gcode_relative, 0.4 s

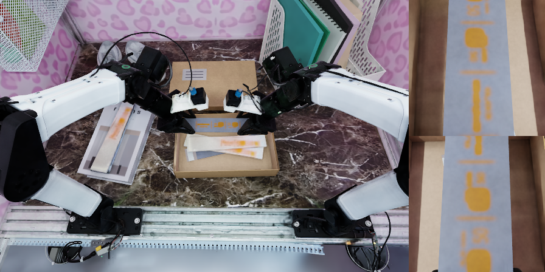R 240 -71 129, -1 62 -78, 100 0 -1, 44. L 241 69 136, -3 -63 -77, -100 2 2, 44. Camera -119 1 713, 49 5 -87, 2 -100 -4

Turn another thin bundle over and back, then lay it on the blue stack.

T1 G91 G1 X0.6 Y-3.2 Z-1.8 A-0.3 B-0.1 C-0.1 S30.4
T2 G91 G1 X-0.7 Y0.7 Z0.1 A0.0 B0.0 C0.0 S25.4
